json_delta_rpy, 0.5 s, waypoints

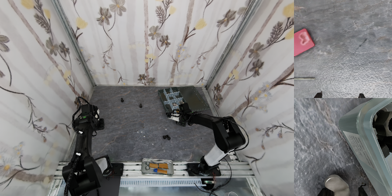R 347 -202 22, 40 8 -91, 89 -26 37, 30. L 237 376 137, 37 5 -93, 17 -98 1, 40. Camera -130 69 884, 63 -1 -77, 0 -100 2

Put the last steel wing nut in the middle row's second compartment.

{"right": {"position": {"x": -0.1, "y": 0.1, "z": -0.1}, "rotation": {"roll": 0.0, "pitch": 0.0, "yaw": -0.1}, "grip": 0.00}, "left": {"position": {"x": 0.1, "y": 0.1, "z": 0.1}}}
